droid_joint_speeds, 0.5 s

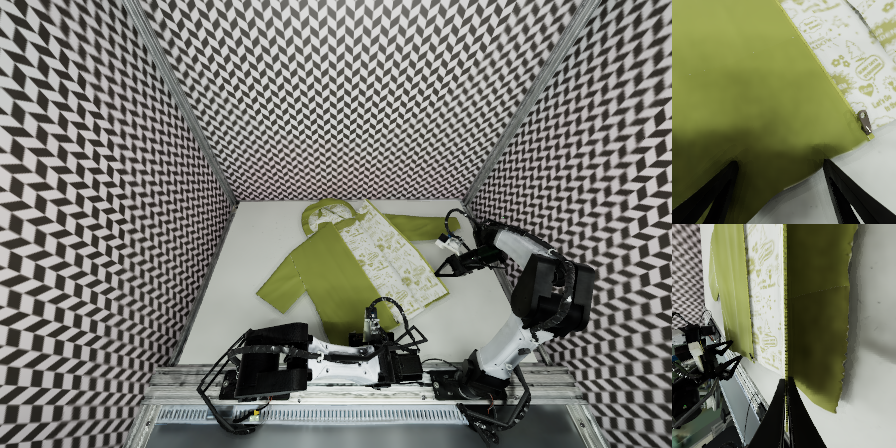R joints -18 108 77 -76 -41 -44, 303 -280 95, -4 68 -73, 34 -68 -65, 3. L joints -86 110 66 -42 -40 -87, 127 -31 32, 63 -2 -78, 2 -100 4, 86. Camera -41 65 797, 63 1 -78, 0 -100 -1

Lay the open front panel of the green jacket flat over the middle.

[0.01, 0.00, 0.01, -0.01, 0.01, 0.01, 1.00, 0.00, 0.00, 0.00, 0.00, 0.00, 0.00, 0.10]
